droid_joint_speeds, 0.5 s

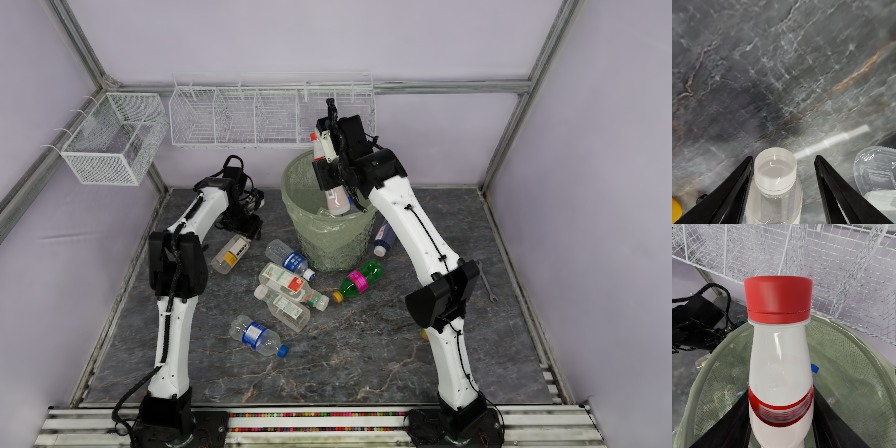R joints 29 125 145 -59 2 1, 496 -24 323, 69 35 -63, 45 -89 0, 53. L joints -7 143 129 -66 4 18, 521 226 39, 17 -10 -98, -43 -90 2, 59. Camera -121 -40 885, 62 0 -78, -1 -100 0

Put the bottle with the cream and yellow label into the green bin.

[0.04, 0.37, 0.20, -0.14, 0.02, 0.51, 0.49, 0.00, -0.08, -0.28, 0.22, -0.01, 0.02, 0.36]
